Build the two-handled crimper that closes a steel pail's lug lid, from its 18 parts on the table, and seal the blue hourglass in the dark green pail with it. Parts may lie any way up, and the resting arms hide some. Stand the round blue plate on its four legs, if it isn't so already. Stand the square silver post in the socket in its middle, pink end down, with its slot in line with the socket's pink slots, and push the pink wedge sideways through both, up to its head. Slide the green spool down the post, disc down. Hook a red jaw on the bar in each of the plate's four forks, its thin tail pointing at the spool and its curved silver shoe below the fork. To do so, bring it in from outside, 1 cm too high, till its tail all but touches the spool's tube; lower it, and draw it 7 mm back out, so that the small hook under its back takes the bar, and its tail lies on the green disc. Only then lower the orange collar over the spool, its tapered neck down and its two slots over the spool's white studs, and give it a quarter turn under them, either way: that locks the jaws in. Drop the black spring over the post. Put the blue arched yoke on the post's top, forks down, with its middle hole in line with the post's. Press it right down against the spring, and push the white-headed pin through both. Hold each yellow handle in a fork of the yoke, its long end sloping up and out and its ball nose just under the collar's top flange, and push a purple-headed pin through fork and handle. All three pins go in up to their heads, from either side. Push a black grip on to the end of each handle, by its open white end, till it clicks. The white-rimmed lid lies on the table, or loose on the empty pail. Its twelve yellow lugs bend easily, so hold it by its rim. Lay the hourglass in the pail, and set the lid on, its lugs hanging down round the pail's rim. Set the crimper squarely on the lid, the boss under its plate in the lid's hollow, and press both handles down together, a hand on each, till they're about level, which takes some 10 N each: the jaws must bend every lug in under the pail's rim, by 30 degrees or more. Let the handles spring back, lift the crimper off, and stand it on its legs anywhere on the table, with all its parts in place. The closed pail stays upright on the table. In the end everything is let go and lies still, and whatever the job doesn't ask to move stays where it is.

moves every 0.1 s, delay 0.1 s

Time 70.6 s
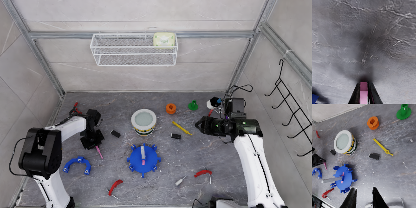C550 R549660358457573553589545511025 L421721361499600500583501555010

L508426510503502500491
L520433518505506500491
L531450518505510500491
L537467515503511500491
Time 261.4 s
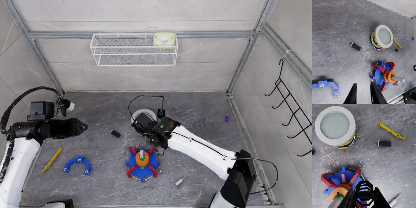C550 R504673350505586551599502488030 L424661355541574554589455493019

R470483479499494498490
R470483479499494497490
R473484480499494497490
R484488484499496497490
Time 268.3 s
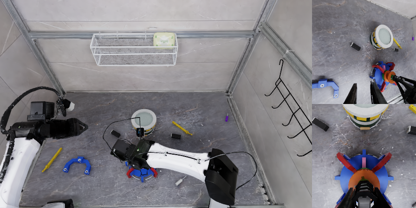C550 R486689338499585552600500502030 L424661355541574554589455493019

R499504501
R500504500
R500504500
R500504500
R500503500
R500503500
R500503500
R500503500
R500503500
R500503500
R500503500
R500502500
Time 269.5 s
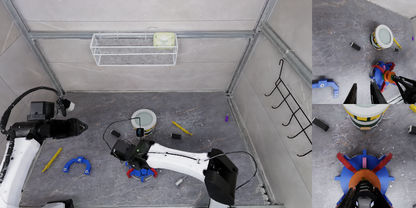C550 R486690338499585552600500502030 L425661355541574554589455493019

hold
hold
hold
R500500500500500500514 L498514493494502504500
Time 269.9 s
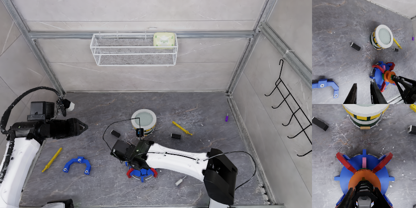C550 R486690338499585552600500502030 L425661355541574554589455493019

R500500500500500500512 L496528487487504508500
R500500500500500500508 L496528487487504508500
R500488492 L495535483484504510500
R500476485 L494539479483505512500
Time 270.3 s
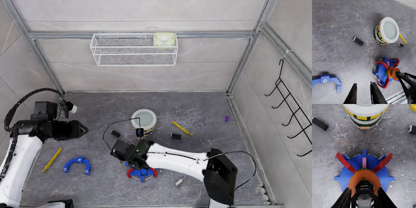C550 R486690338499585552600500502041 L424666354539579547591458494019

R500476486 L495533481486504510500
R502466484 L493538479483504512506
R508461483 L492540478481504513506
R509464486 L493533481484504511500
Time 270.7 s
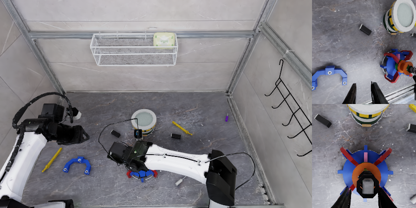C550 R485686334500586551600499503041 L423675349533588534594467495023

R521467497502500505500 L492533481484504510500
R535473508502500507500 L492530481486503510500
R545476513502500509500 L493532479485504511500
R532480512502499508500 L494526481487503509500
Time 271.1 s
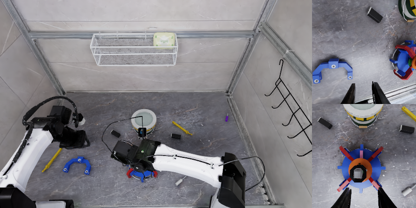C550 R492679333497586551600502502041 L422684346525595520597475496024

R525483511502497509500 L493526482486503509505
R524486512501495509500 L492527481486503509505
R532486514500495510500 L492532478484504510500
R524484512501496509500 L493526480486503509500
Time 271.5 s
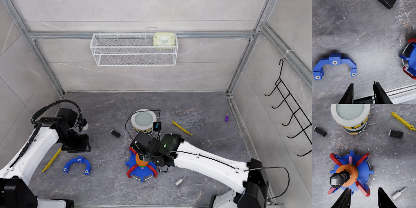C550 R504676337493585552600508501041 L421691343519598510598482495029

R521482510502494510500 L493524481486503509500
R522485510502493510500 L493525480486503510500
R531486513502493511500 L492530477483504511500
R522484510502494510500 L492524480486503509500
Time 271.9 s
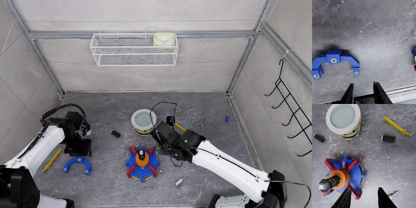C550 R515673342486584552599516501041 L421698339512599498599488493029

R519483509503492510500 L491523482487502509505
R519484511503491510500 L491524482487502510505
R528484514503492511500 L492528479484503511500
R519484509503493510500 L493523481487502509500
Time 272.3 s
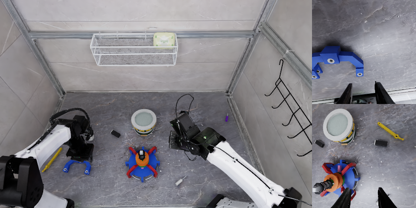C550 R526670347480583552597523500041 L419705336505599487599494491033

R516483508504491510500 L493513486491500507500
R517483509504490511500 L493504490495499505500
R525482512504491511500 L495502491496499504500
R517481509505491510500 L495502491496499503500
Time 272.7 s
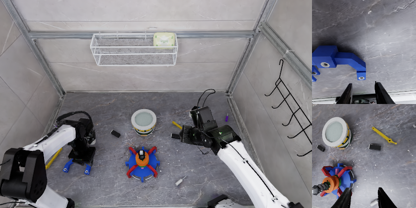C550 R536668351474582551595531499041 L419709334501598481599497489033

R509480506506489509500 L496502491496499503500
R506479505506489509500 L496502491496499503500
R507479506506491508500 L497501492496500502500
R507481506505492507500 L498501493496500501500
